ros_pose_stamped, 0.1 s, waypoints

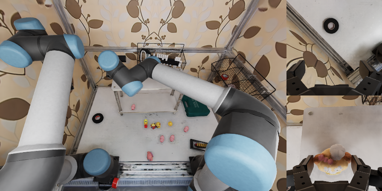R 416 211 400, 58 1 -82, 0 -100 -1, 59. L 322 483 439, -1 0 -100, -68 -73 1, 85. Camera -132 81 880, 65 -1 -76, 0 -100 1
right_pose: {position: {x: 0.4160, y: 0.2114, z: 0.4001}, orientation: {x: -0.953, y: -0.001, z: -0.303, w: 0.003}}
right_gripper: {position: 0.0591}
left_pose: {position: {x: 0.3217, y: 0.4825, z: 0.4387}, orientation: {x: 0.930, y: -0.367, z: -0.005, w: 0.003}}
left_gripper: {position: 0.0850}

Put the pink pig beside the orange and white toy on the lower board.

right_pose: {position: {x: 0.4164, y: 0.2115, z: 0.4001}, orientation: {x: -0.953, y: -0.001, z: -0.302, w: 0.004}}
right_gripper: {position: 0.0192}
left_pose: {position: {x: 0.3218, y: 0.4824, z: 0.4387}, orientation: {x: 0.930, y: -0.367, z: -0.006, w: 0.003}}
